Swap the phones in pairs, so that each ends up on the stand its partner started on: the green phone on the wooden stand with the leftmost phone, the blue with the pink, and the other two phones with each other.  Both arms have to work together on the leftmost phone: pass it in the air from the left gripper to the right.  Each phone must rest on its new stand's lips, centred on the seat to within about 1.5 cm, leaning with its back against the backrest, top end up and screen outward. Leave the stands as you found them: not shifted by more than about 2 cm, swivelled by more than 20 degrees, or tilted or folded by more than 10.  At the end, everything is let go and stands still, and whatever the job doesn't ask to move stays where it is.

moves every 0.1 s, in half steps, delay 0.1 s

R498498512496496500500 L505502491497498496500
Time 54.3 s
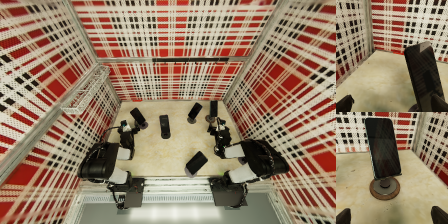C550 R594668363524520595597493477095 L422660360470508595595496530094

R496496525490494497500 L507502483494496490500
R494500546481490497500 L513506475489492483500
R497496562475486496500 L518506474485490476500
R499494570468482497500 L520522474477486474500
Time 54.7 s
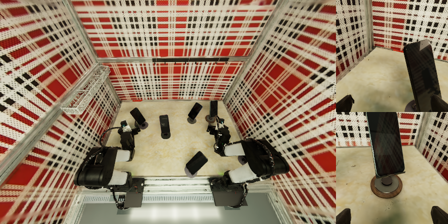C550 R593670366521526594598491480095 L424660358470512595595492531094

R499498570459480496500 L517538477467480472500
R500494565455476499500 L515542490462476473500
R500490561454476501500 L512534499461472475500
R503490551451476503500 L509522505462468478500
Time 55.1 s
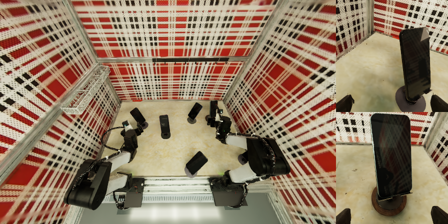C550 R595664381513541590599487491095 L430663356467530589591484539094

R504494545449476507500 L508514502462466482500
R505490537447474511500 L508504506465462486500
R509484530449476511500 L507502508462460491500
R509480521454478514500 L506498510463458497500
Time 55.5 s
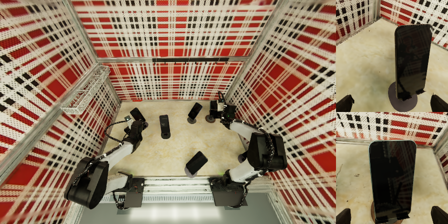C550 R597658391505555583599489501095 L434661360461545580584482551094

R507480513459480514500 L506490510464458499500
R503494499464482513500 L508486515468456506500
R501504494469486511500 L509482518469456511500
R496512486477490508500 L509484514474460516500
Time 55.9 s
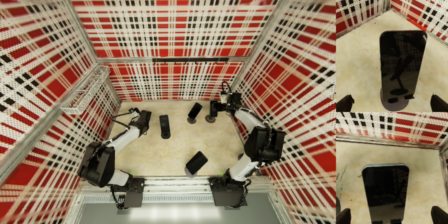C550 R600651397495568574599496511095 L440657369449557564572487568094

R496512486485492508500 L504484505477464517500
R495508488491494504500 L497488494481470519500
R498500495495496504500 L493492487484476518500
R500496500 L485496481486484518500
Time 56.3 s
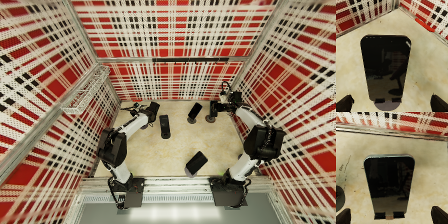C550 R599653396492572569599499513095 L444656374441560554564494577094

R501494503 L484494478490490515500
R503494504 L482492482493492514500
R501494503 L487490486495494513500
L488488489496496512500
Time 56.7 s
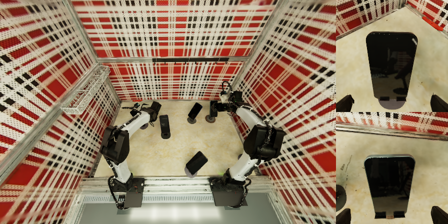C550 R599653396490572569599500514095 L443657372438561549561498580094

L490488493498496512500
L491490495497496510500
L495494497499498506500
L496498495
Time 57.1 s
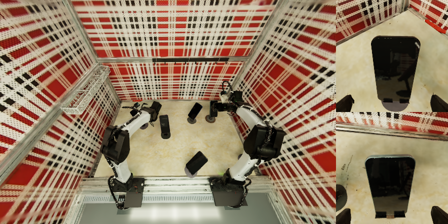C550 R599653396490572568599501514095 L442655372435559547559501581094

L497500496
hold
hold
hold
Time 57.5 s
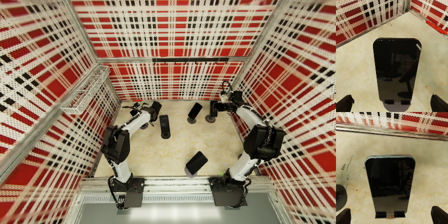C550 R599653396490572568599501514095 L442655371434558547559502581094

R499508511503500499500 L496504507505502503500
R498516521504500500500 L492506516510502507500
R496526534506500501500 L485510524515504510500
R494532542509502500500 L481510533517504511500
R491526538509502500500 L477508535519504512500
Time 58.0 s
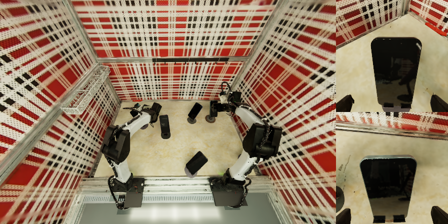C550 R600658399490573568599501514095 L441658373432554550560502580094

R494520533509502500500 L475504539519504512500
R491508522506502501500 L470506536516502508500
R493502514 L469508533511502506500
R491496509 L477504526507500504500
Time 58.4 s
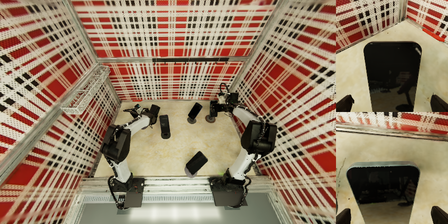C550 R600661401490572569599501514095 L438660376431548554561501579094

R491494509 L485502519
R492494507 L493504512
R492494507 L494504511
R495496506 L495504509
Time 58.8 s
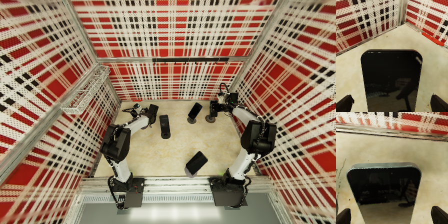C550 R599661402490571570599501514095 L436660378430546554561500579094

R498498504 L495504509
R501502512503502499500 L495504506
R500506521504500497500 L495502504
R500518522501500498500 L488506510
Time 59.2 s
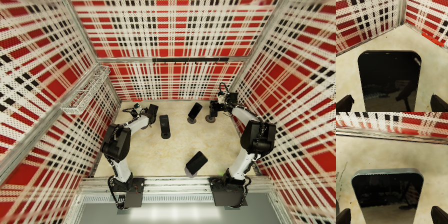C550 R599660403490570571599501513095 L436660379430546555561500579094

R498528521 L485512515501502498500
R498518512 L480516517
R500508509 L480520517
R502498505 L493516512
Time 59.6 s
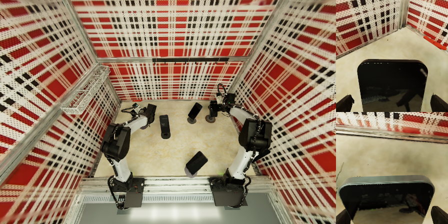C550 R598664406490570570599501513095 L432661380429544554560500580094

R501496503 L504512509499504497500
L511510506498506495500
L512508504498506495500
L512508504498504495500
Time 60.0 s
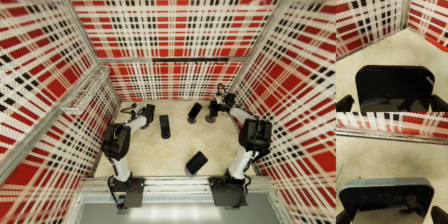C550 R598664406490570571599500513095 L431662381428544554560500580094

L512508504498504495500
L510508503498504495500
L508504502
L506502501
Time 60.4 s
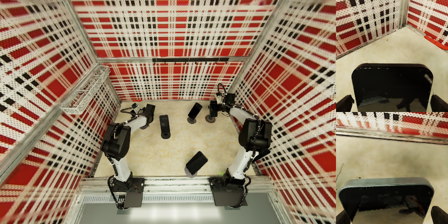C550 R598664406490570571599500513095 L431663382430545555561500579094

hold
hold
hold
hold
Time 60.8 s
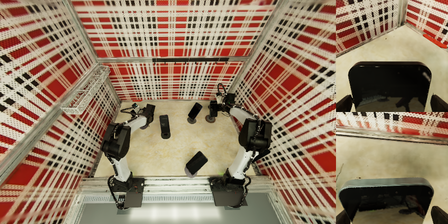C550 R598664406491570571599500513095 L432663382430546555562499579094

R500500500499500502460 L498498499502500501460
R500500500499500502460 L500498500502500501460
R500502500497500501460 L500498500502500501460
R503502499498500499460 L500498500502500501460
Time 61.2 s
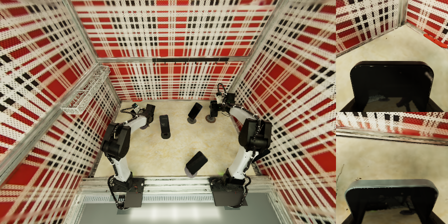C550 R598664406490570571599500513071 L432663382430546555561500579071

R501502498498500499460 L497498501502500501460
R501502498500500500460 L497498501502500501460
R502474501 L499474502
R501446503503500499490 L501448503504500500490
